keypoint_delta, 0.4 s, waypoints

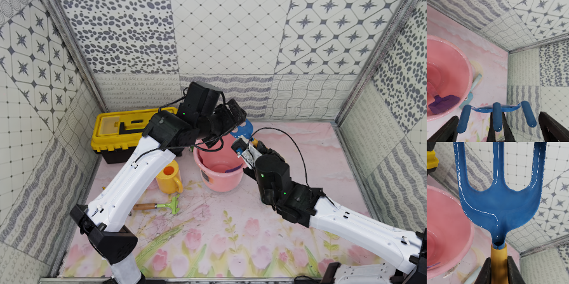R 137 577 448, -4 21 98, 68 -71 18, 19. L 51 499 469, 55 58 60, 67 -74 9, 92. Camera 889, 0 78 63, 100 0 0

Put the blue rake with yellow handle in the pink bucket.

R499502501513488502486516496 L519523519501503499493507495
